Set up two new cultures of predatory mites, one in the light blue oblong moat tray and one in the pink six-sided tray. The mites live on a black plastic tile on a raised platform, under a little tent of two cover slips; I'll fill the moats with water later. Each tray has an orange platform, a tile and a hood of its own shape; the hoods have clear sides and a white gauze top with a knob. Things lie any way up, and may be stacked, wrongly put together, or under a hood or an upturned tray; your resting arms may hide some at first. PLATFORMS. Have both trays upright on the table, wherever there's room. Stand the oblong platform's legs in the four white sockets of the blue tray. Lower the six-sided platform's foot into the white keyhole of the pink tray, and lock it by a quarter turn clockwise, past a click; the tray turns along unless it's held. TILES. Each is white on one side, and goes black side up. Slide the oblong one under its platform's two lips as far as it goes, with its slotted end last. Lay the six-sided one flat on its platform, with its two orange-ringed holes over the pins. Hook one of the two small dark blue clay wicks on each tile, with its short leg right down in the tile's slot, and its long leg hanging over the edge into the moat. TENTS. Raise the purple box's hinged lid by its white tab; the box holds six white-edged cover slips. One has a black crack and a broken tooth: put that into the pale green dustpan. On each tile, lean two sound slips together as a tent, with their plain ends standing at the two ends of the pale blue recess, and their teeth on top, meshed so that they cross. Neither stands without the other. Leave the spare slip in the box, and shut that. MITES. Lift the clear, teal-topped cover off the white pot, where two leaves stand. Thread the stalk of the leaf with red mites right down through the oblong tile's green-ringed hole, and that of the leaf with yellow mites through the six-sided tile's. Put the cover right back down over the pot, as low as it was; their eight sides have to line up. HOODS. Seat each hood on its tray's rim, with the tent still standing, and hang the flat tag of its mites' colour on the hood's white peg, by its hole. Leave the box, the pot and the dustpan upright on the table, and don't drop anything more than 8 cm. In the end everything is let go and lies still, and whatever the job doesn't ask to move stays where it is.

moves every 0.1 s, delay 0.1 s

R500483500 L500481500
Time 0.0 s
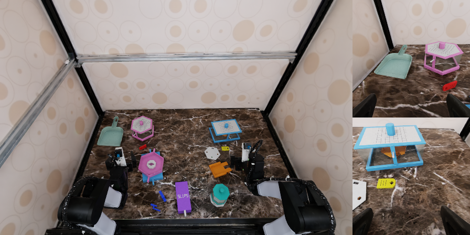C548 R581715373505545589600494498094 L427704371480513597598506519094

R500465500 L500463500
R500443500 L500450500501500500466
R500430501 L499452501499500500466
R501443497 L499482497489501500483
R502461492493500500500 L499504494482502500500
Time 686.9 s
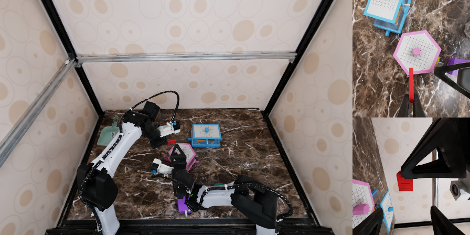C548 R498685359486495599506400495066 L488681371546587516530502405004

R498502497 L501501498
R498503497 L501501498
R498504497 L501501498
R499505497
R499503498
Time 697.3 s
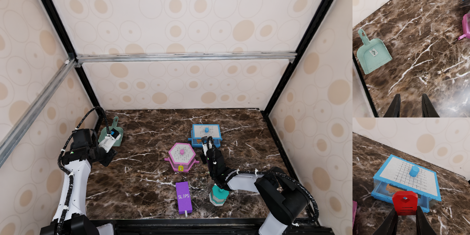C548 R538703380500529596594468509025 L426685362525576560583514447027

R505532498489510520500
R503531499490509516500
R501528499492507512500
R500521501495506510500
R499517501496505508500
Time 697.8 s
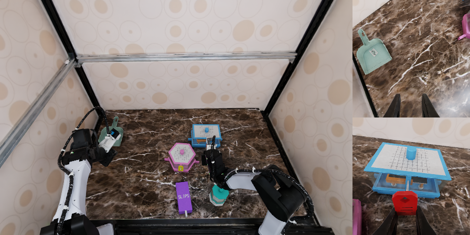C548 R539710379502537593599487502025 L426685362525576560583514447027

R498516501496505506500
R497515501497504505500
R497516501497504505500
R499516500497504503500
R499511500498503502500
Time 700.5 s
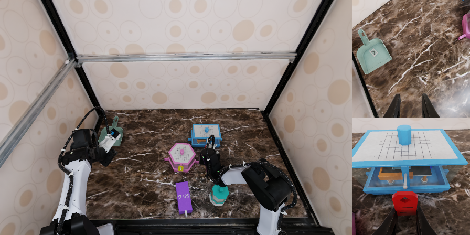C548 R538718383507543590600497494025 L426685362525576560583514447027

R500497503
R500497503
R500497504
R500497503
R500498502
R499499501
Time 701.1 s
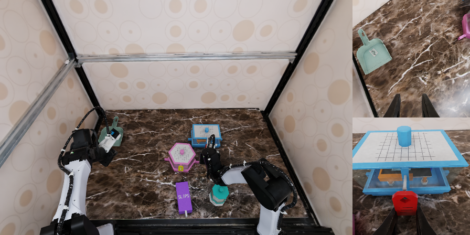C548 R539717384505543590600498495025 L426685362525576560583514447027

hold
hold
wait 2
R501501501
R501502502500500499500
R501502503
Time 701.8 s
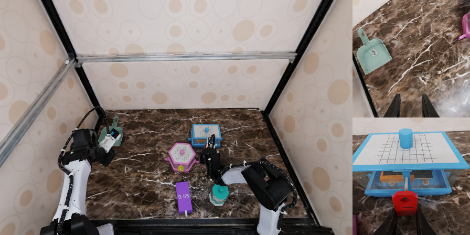C548 R538717384505542591600498496025 L426685362525576560583514447027

R500501504
R499499505
R499498506
R499498506
R500499505
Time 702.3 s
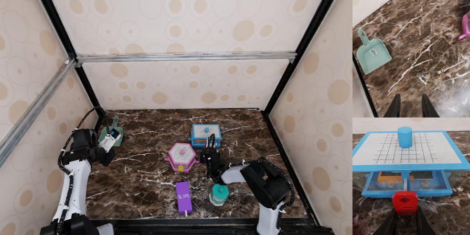C548 R539718385505542591600497496025 L426685362525576560583514447027

R500500504
R499499502
hold
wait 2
R499500504
R500501506
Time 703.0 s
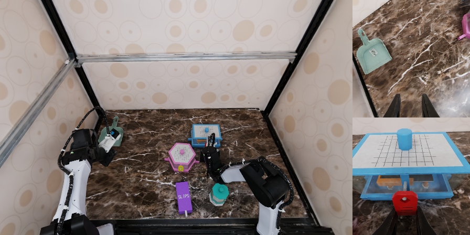C548 R538718387505542591600498496025 L426685362525576560583514447027

R500502505
R501503505
R500504506
R500503505
R500502503
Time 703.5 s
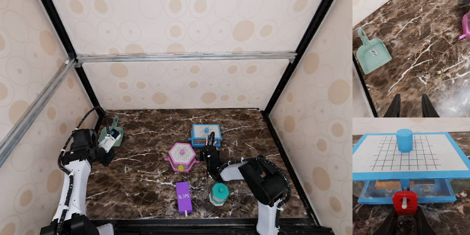C548 R539719389505542591600497496025 L426685362525576560583514447027

hold
hold
hold
R500500500500500500514
R500500500500500500512
R500499501500500500508
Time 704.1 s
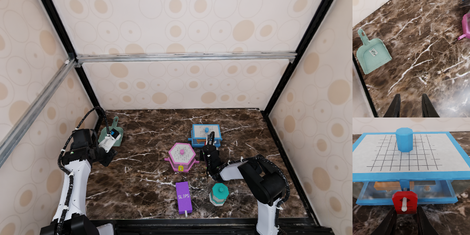C548 R539719389505542591600497496036 L426685362525576560583514447027

hold
hold
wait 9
R498497500
R496493500501499500500
R496490497
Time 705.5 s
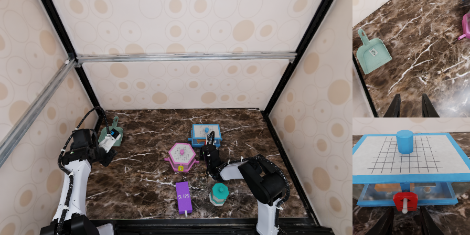C548 R538718390505542591600498496036 L426685362525576560583514447027

R497488493
R500481483
R502473475500500500500
R508470472499500501500
R515474476497501502500
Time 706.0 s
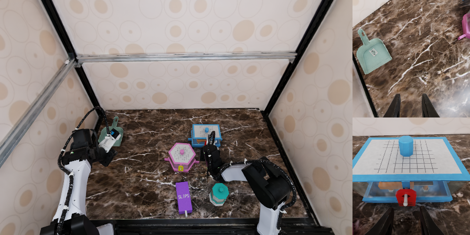C548 R538714386504542591600497497036 L426685362525576560583514447027

R522484480494502503500
R524492481492502504500
R526495483491502505500
R524495483491501506500
R521494483492500506500
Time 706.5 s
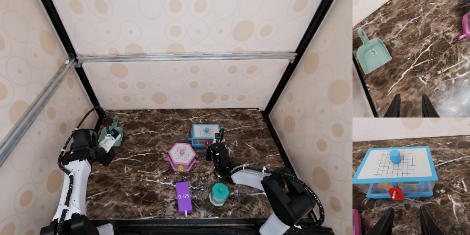C548 R545706381504545589600501496036 L426685362525576560583514447027

R518495482492500505500
R517497482492500505500
R516498483492500505500
R518498483492500505500
R520496482492500506500
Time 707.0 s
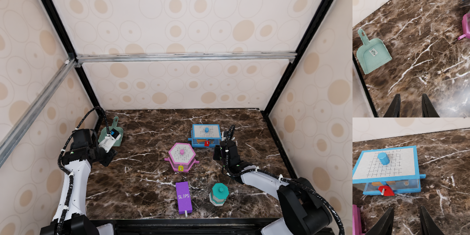C548 R554701378502552586600506494036 L426685362525576560583514447027

R520495481492499506500
R520495481492499506500
R517497481492499506500
R514499482492499505500
R513498483492498505500
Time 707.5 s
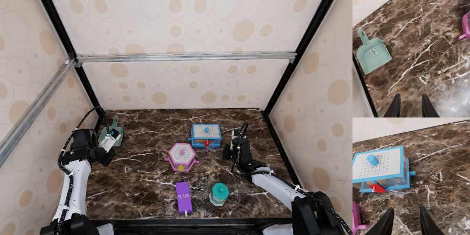C548 R562697375500556583599511492036 L426685362525576560583514447027

R513495484493499505500
R515491484493499506500
R515486485494498506500
R515484486494498506500
R514485485494497506500
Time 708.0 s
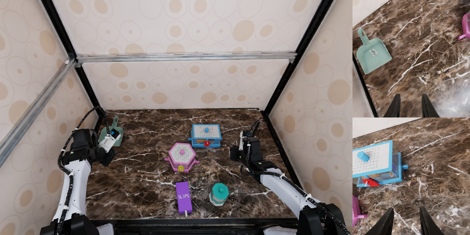C548 R570695371498563578598517489036 L426685362525576560583514447027

R511488485494497505500
R510490485494497505500
R510490485494497505500
R511488484494497505500
R513486484494497505500
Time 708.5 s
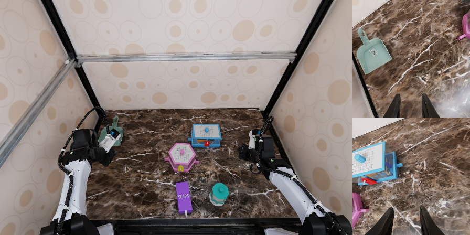C548 R577691368495568574597522487036 L426685362525576560583514447027

R513485483494496506500
R512487483494496506500
R509489482494496506500
R507490482494495505500
R506489483495495505500
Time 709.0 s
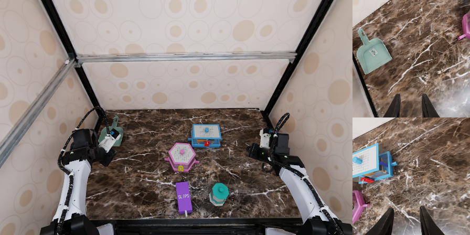C548 R587686364491572569595528484036 L426685362525576560583514447027

R506489484495496505500
R503492485495496505500
R501494486495496505500
R500497488495496504500
R500498489495496504500
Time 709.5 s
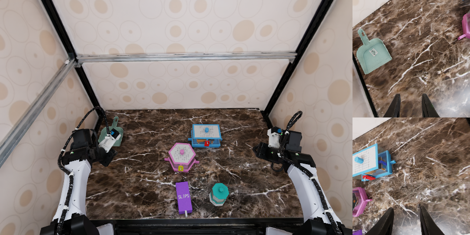C548 R591682362488573567594530483036 L426685362525576560583514447027

R499499490496496504500
R499498490496497504500
R498498490496497504500
R496498492497497504500
R495500493497497503500
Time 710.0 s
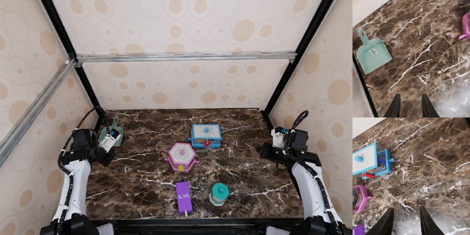C548 R594680360486575565593532483036 L426685362525576560583514447027

R493501494498497503500
R493501494498497503500
R494500495498497503500
R494500495498498502500
R495500496
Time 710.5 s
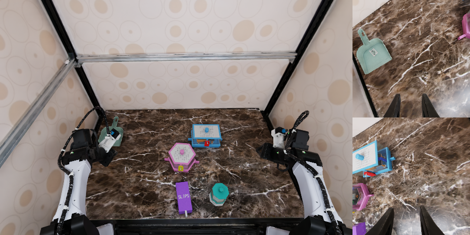C548 R594680359484575564593533484036 L426685362525576560583514447027

R496500497
R497500498
hold
hold
hold
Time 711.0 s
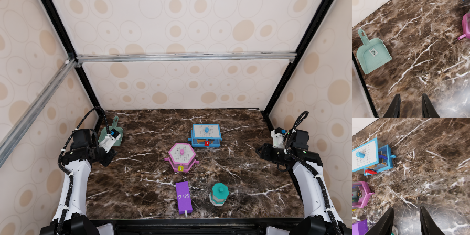C548 R593680359483576563593534484036 L426685362525576560583514447027

hold
hold
hold
hold
hold
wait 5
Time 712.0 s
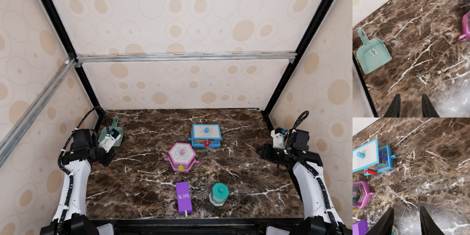C548 R593680358483576563593534484036 L426685362525576560583514447027

done
